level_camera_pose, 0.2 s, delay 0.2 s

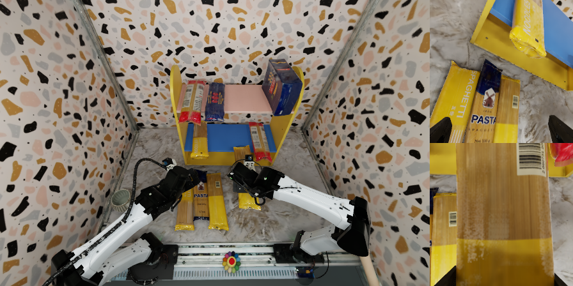R 143 696 368, 1 83 56, 100 -1 -1, 78. L -114 683 381, 18 64 75, 84 -50 23, 94. Camera 880, 1 76 65, 100 -1 0
R536674342501583556600499499078 L471671345518564575584450523094

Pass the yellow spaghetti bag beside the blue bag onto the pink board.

R536675342502583555600498499038 L467689340506582557597483515095
